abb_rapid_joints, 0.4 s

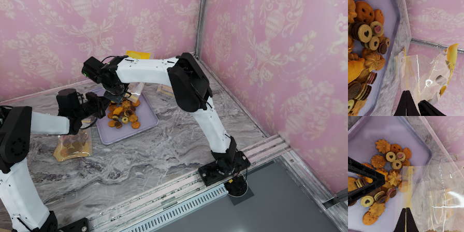R joints 42 120 106 -51 31 -6, 421 -32 156, 59 -14 -79, 50 -71 50, 3. L joints -23 116 58 38 33 -88, 441 20 121, 52 -81 -28, 28 -15 95, 0. Camera -200 -9 712, 58 -25 -78, -40 -92 -1
T_ROB_R: MoveAbsJ [42.4,120.2,106.3,-51.3,30.5,-6.3], vmax, fine, tool0;
T_ROB_R: g_MoveTo 2.6;
T_ROB_L: MoveAbsJ [-22.5,115.7,58.5,38.5,33.3,-87.6], vmax, fine, tool0;
T_ROB_L: g_MoveTo 0.0;

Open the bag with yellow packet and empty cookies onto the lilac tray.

T_ROB_R: g_MoveTo 0.0;
T_ROB_L: MoveAbsJ [-24.7,121.3,65.1,38.4,31.6,-88.2], vmax, fine, tool0;
